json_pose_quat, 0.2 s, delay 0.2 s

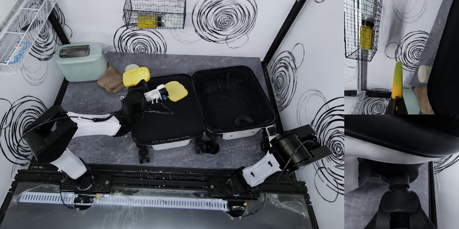R 232 -492 36, 89 4 -45, 22 -91 36, 42. L 378 89 218, 99 -4 -10, -11 -22 -97, 3. Camera -176 -43 894, 51 0 -86, 3 -100 2
{"right": {"position": [0.232, -0.492, 0.036], "rotation": [0.095, 0.831, 0.194, 0.513], "gripper": 0.042}, "left": {"position": [0.378, 0.089, 0.218], "rotation": [0.406, -0.571, 0.474, -0.533], "gripper": 0.003}}

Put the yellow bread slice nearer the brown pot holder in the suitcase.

{"right": {"position": [0.231, -0.486, 0.035], "rotation": [0.085, 0.830, 0.194, 0.516], "gripper": 0.036}, "left": {"position": [0.350, 0.054, 0.209], "rotation": [0.365, -0.517, 0.598, -0.491], "gripper": 0.001}}
